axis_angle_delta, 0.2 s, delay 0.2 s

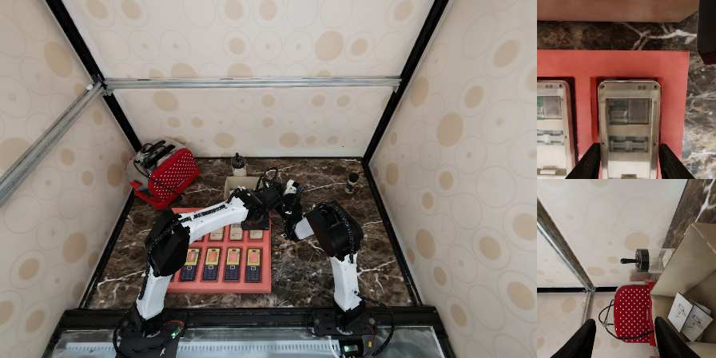R 465 -52 138, 85 52 0, 0 0 -100, 56. L 319 -17 76, 30 0 -95, -1 -100 0, 51. Camera -129 -55 885, 64 -1 -77, -1 -100 0

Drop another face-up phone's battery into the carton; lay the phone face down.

right rotation: -0.08 -0.88 0.47 0.1; gripper: 5.6
left position: -0.3 0.4 -0.6; rotation: 0.64 0.60 -0.48 1.0; gripper: 6.3
